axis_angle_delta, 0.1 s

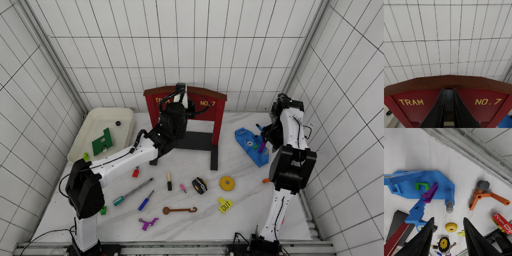R 399 -417 138, 1 0 -100, -88 -47 -1, 51. L 478 -34 367, 99 -10 2, -10 -100 -1, 13. Camera -120 -62 880, 64 0 -76, 0 -100 0

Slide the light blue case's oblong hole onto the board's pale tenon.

right position: 0.0 0.0 0.0; gripper: 5.0
left position: 0.0 0.1 2.2; rotation: -0.77 -0.57 0.27 0.5; gripper: 0.0
